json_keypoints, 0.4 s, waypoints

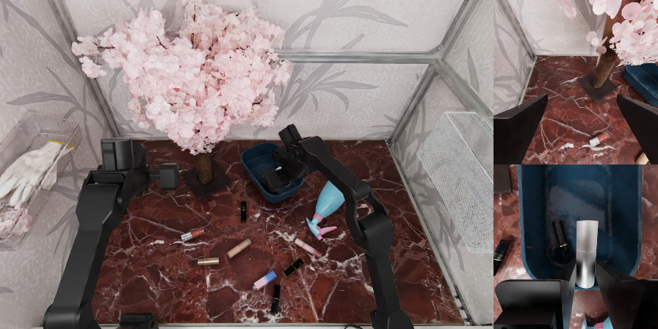R 479 -85 85, 27 14 -95, 48 -88 1, 19. L 353 306 290, 78 0 -62, 1 -100 2, 86. Camera -113 56 874, 64 -1 -77, 0 -100 1
{"right": {"points": [446.0, -101.9, 199.2, 469.2, -67.8, 84.8, 487.8, -101.8, 85.1]}, "left": {"points": [258.7, 306.4, 365.0, 353.0, 253.0, 291.0, 352.0, 358.9, 289.3]}}

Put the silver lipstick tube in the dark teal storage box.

{"right": {"points": [449.6, -100.2, 174.3, 474.8, -69.1, 60.0, 490.1, -96.8, 60.2]}, "left": {"points": [258.6, 306.4, 365.1, 352.9, 253.0, 291.2, 352.0, 359.0, 289.5]}}
